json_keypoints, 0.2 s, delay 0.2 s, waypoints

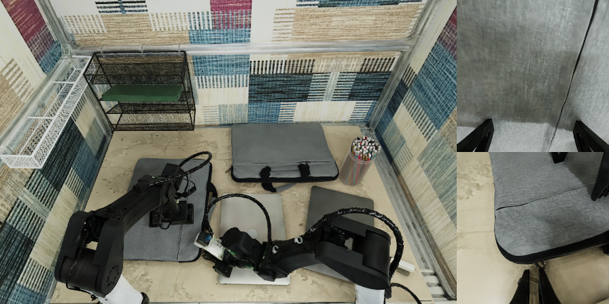R 178 123 26, 27 76 -60, 94 -34 0, 10. L 279 229 46, 9 -1 -100, 6 -100 1, 87. Camera -124 40 876, 64 1 -77, -1 -100 -3
{"right": {"points": [145.3, 32.2, 97.4, 163.6, 128.1, 26.0, 191.8, 117.9, 25.9]}, "left": {"points": [268.3, 230.4, 165.8, 282.5, 175.7, 47.1, 276.4, 282.8, 45.5]}}

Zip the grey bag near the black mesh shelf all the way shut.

{"right": {"points": [127.7, 40.0, 99.1, 162.0, 130.1, 26.9, 179.8, 120.9, 26.7]}, "left": {"points": [266.9, 229.1, 156.9, 279.2, 175.4, 37.4, 273.9, 283.1, 37.2]}}
